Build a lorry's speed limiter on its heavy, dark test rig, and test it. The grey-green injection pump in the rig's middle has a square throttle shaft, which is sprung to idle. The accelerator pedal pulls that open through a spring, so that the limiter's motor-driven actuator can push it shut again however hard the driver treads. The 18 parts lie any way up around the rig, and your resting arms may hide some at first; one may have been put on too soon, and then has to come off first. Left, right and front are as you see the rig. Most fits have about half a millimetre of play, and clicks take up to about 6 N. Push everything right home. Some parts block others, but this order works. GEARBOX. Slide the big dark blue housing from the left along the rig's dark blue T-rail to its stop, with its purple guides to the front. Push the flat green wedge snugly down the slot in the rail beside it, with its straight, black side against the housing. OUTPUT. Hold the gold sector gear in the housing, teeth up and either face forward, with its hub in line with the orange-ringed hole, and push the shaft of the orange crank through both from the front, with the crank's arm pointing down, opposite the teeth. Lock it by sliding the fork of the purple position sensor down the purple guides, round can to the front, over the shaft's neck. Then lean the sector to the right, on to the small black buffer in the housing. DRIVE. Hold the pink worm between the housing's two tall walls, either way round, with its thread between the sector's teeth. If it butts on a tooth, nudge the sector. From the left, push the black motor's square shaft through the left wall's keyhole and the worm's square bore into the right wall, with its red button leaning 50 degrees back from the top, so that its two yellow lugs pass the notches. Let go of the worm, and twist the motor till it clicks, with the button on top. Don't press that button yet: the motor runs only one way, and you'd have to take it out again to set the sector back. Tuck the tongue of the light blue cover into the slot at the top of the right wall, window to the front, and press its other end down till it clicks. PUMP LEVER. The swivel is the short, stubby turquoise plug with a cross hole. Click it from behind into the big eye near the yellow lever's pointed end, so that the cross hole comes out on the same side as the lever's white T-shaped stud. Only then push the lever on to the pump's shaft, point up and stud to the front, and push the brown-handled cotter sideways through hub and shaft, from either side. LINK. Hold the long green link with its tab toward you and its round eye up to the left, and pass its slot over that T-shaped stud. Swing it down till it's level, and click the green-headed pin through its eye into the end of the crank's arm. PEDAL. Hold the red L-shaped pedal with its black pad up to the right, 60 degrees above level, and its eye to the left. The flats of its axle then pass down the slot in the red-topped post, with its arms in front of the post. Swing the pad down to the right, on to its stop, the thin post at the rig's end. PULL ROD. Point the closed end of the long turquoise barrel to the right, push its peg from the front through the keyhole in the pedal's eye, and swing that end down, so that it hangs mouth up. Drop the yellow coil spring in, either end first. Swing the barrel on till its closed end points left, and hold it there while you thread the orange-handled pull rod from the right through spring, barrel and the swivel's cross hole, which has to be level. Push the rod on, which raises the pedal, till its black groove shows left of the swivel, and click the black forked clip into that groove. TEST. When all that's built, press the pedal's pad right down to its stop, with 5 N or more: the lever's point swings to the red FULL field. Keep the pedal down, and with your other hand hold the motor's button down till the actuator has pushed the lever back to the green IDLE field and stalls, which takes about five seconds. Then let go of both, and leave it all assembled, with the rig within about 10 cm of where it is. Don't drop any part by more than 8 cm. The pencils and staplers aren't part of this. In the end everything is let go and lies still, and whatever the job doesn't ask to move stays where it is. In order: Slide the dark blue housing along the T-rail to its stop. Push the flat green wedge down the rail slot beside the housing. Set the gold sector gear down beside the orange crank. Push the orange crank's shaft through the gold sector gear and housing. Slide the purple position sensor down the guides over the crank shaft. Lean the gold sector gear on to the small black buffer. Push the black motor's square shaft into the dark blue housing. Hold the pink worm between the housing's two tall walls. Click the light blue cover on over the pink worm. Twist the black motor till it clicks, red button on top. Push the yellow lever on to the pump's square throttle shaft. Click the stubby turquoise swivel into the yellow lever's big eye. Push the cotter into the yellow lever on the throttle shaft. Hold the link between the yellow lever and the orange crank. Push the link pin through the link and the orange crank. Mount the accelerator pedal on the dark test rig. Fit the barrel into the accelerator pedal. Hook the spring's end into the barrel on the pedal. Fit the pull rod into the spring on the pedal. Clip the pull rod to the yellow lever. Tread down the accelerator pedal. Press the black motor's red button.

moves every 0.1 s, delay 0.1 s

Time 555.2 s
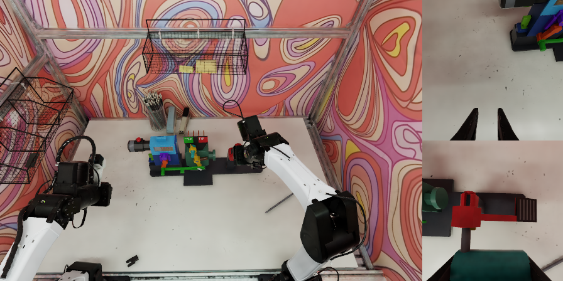C550 R532678377496587548600501507067 L415675344503579561600501494022

R500501498
hold
hold
hold
